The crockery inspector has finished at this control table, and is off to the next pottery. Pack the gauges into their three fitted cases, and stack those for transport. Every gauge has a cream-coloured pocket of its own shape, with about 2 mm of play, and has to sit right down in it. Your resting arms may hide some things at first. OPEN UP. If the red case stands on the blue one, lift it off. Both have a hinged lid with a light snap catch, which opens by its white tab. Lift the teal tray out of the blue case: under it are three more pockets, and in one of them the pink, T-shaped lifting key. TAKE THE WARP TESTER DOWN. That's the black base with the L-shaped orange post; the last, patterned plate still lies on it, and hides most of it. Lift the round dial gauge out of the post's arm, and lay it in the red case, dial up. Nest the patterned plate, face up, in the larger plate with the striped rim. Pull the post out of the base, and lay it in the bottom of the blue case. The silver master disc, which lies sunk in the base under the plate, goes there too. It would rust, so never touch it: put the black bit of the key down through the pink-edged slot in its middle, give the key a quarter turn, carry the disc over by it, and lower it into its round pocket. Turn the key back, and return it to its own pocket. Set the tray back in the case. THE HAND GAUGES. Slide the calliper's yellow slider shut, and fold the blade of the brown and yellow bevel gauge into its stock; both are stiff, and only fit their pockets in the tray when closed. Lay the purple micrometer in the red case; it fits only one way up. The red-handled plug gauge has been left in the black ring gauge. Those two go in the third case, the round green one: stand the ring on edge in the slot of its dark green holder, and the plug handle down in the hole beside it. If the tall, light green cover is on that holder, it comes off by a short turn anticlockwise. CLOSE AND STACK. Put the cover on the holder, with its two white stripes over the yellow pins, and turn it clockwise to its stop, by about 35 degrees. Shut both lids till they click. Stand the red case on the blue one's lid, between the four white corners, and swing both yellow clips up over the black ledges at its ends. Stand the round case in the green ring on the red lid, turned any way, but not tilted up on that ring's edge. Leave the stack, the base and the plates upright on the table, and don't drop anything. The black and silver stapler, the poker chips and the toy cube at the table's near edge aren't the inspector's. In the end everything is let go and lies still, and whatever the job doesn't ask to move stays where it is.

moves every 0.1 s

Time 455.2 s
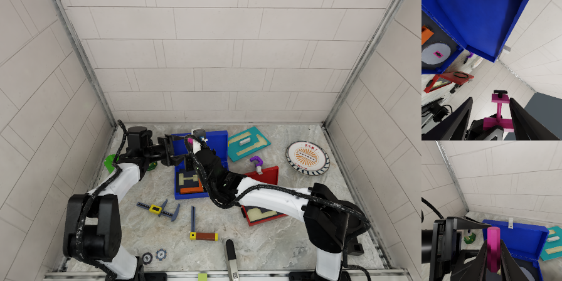C549 R485656379465518592593510534018 L481667385582529549489423563061

L503485511505499499500
L501484510505499499500
L500484509505499499500
L500484509505499499500
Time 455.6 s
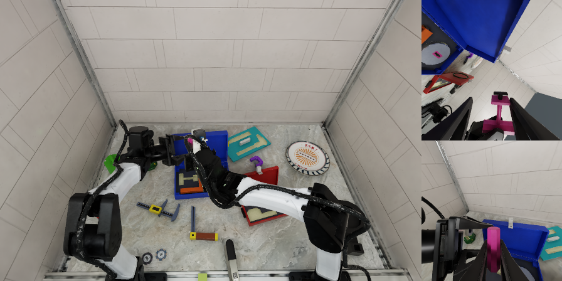C549 R485656379465518592593510534018 L482667385582529549489423563061

L500484509505499499500
L500486508505500499500
L500491505503500499500
L500497502
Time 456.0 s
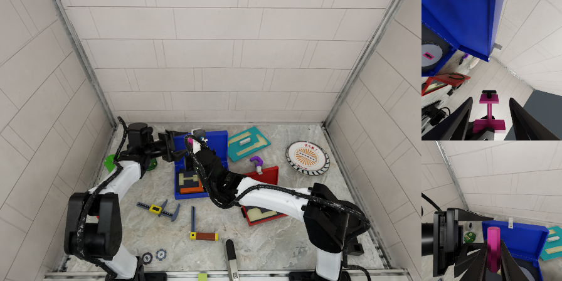C549 R485656379465518592593510534018 L482663388582526551488421560061

hold
hold
L500500499500500500461
L500500499500500500461
